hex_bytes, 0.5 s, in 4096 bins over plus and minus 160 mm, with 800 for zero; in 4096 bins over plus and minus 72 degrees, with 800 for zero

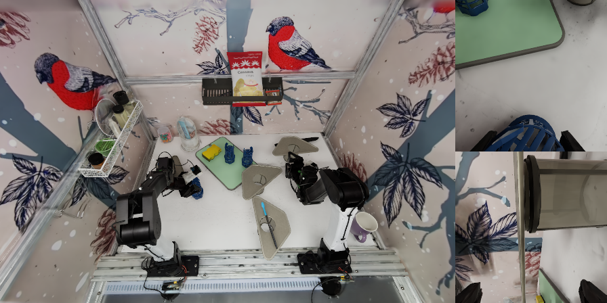R 311 785 603, -18 12 98, 2 99 -12, 77. L -168 792 455, 62 72 31, 44 1 -90, 51. Camera 880, -2 76 65, 100 2 0

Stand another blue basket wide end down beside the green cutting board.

80080080080080080021880580C7FE8008008008C5
